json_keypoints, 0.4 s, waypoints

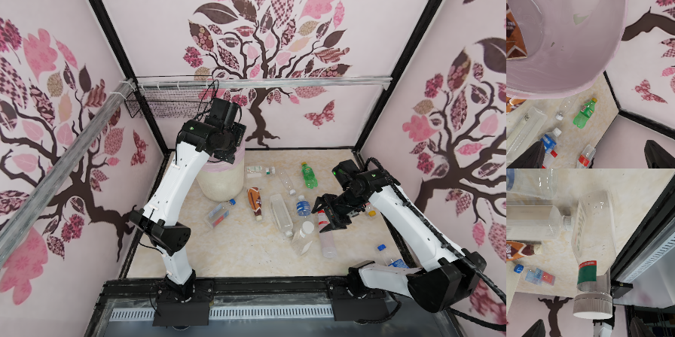R 166 -170 224, -4 49 -87, -98 -21 -7, 65. L 385 110 387, 67 -22 -71, 61 -38 70, 78. Camera -153 53 868, 66 0 -75, -2 -100 -1
{"right": {"points": [171.1, -229.0, 328.4, 207.4, -161.3, 226.9, 124.1, -178.9, 221.2]}, "left": {"points": [304.1, 136.8, 471.9, 414.7, 91.7, 421.2, 354.5, 128.6, 352.6]}}

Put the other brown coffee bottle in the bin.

{"right": {"points": [184.0, -250.3, 344.3, 230.8, -184.3, 245.8, 153.9, -217.2, 224.9]}, "left": {"points": [256.5, 95.7, 425.6, 358.1, 49.2, 359.9, 306.7, 114.5, 307.6]}}
